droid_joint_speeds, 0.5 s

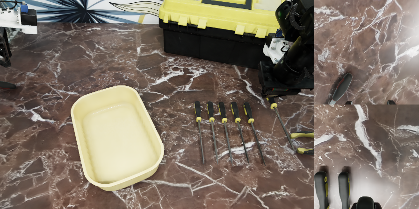R joints 7 98 68 -45 2 7, 358 -263 70, 24 0 -97, -1 -100 0, 14. L joints 11 123 118 -84 6 77, 411 370 132, 2 -10 -99, -92 -40 2, 35. Camera -9 -10 481, 63 3 -78, 3 -100 -1

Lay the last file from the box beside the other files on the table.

[0.00, 0.00, 0.00, 0.00, 0.01, 0.00, 1.00, 0.13, 0.20, 0.30, 0.00, -0.20, 0.52, 0.61]
